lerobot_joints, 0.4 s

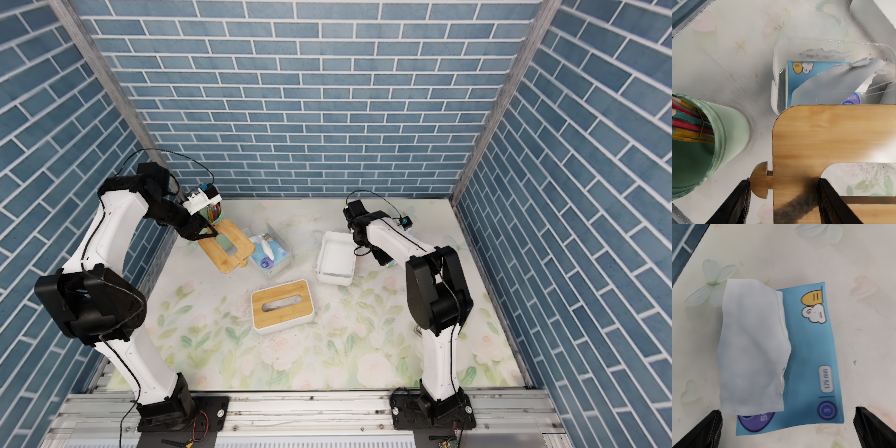R joints 22 118 93 -51 40 87, 445 -239 96, 39 -53 -75, -90 -39 -19, 90. L joints 10 111 112 -76 25 51, 422 302 205, 30 -38 -88, -72 -69 6, 49. Camera -56 -59 797, 64 -1 -77, -1 -100 1
{"right_j1.pos": 22.1, "right_j2.pos": 117.9, "right_j3.pos": 92.6, "right_j4.pos": -51.0, "right_j5.pos": 39.7, "right_j6.pos": 87.2, "right_grip.pos": 98, "left_j1.pos": 9.6, "left_j2.pos": 111.2, "left_j3.pos": 111.9, "left_j4.pos": -75.8, "left_j5.pos": 25.5, "left_j6.pos": 50.8, "left_grip.pos": 53}

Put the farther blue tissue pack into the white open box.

{"right_j1.pos": 22.0, "right_j2.pos": 118.7, "right_j3.pos": 92.4, "right_j4.pos": -51.0, "right_j5.pos": 41.4, "right_j6.pos": 86.7, "right_grip.pos": 100, "left_j1.pos": 9.6, "left_j2.pos": 111.2, "left_j3.pos": 111.9, "left_j4.pos": -75.8, "left_j5.pos": 25.5, "left_j6.pos": 50.8, "left_grip.pos": 6}
